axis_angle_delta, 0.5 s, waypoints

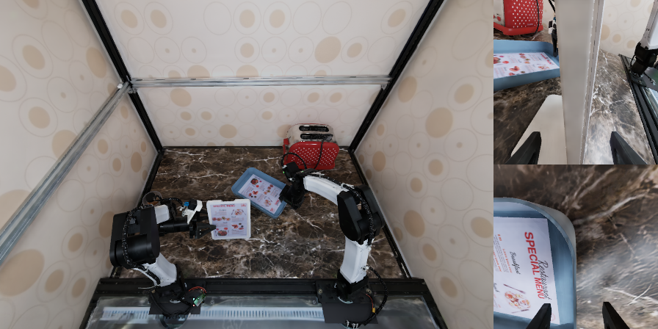R 350 -136 34, 9 15 -99, -56 -81 -17, 47. L 230 193 108, 19 -97 -18, -93 -24 29, 62. Camera -125 48 884, 64 1 -76, 0 -100 0

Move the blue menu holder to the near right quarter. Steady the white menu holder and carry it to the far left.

right position: 0.2 0.1 -0.5; rotation: 0.78 -0.42 0.47 0.9; gripper: 4.6
left position: -0.1 -0.1 -0.2; rotation: 0.83 0.10 -0.55 1.2; gripper: 6.2
